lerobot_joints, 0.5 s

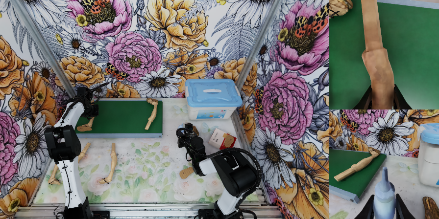R joints 22 99 26 64 4 5, 400 -146 127, 93 33 -15, 32 -94 -7, 29. L joints 8 134 118 -48 -5 0, 552 395 92, 43 13 -89, 16 -98 -7, 29. Camera -104 -49 901, 65 -1 -76, -1 -100 0
{"right_j1.pos": 22.2, "right_j2.pos": 99.2, "right_j3.pos": 26.4, "right_j4.pos": 63.7, "right_j5.pos": 3.6, "right_j6.pos": 5.2, "right_grip.pos": 31, "left_j1.pos": 8.3, "left_j2.pos": 133.6, "left_j3.pos": 118.2, "left_j4.pos": -48.3, "left_j5.pos": -4.6, "left_j6.pos": 0.2, "left_grip.pos": 31}

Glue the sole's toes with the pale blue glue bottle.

{"right_j1.pos": 18.0, "right_j2.pos": 122.2, "right_j3.pos": 39.2, "right_j4.pos": 70.9, "right_j5.pos": 0.1, "right_j6.pos": 0.6, "right_grip.pos": 28, "left_j1.pos": 8.4, "left_j2.pos": 137.1, "left_j3.pos": 116.6, "left_j4.pos": -40.3, "left_j5.pos": -6.3, "left_j6.pos": 2.6, "left_grip.pos": 0}
